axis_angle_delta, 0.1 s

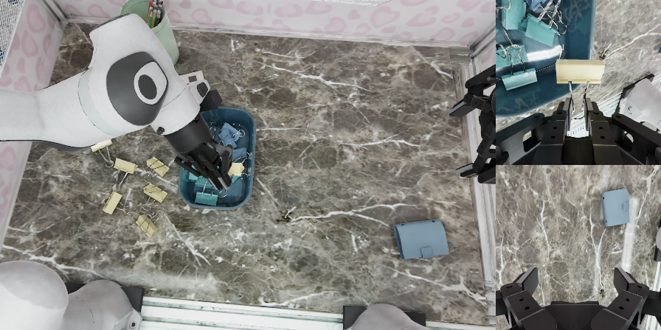R 335 -305 313, 1 1 -100, -100 -2 -1, 85. L 289 63 134, -49 -46 -74, 0 -85 52, 15. Camera 147 -3 754, 28 2 -96, 8 -100 0

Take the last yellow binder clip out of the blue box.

left position: 2.1 4.0 1.9; rotation: 0.46 -0.32 -0.82 15.6; gripper: 0.0
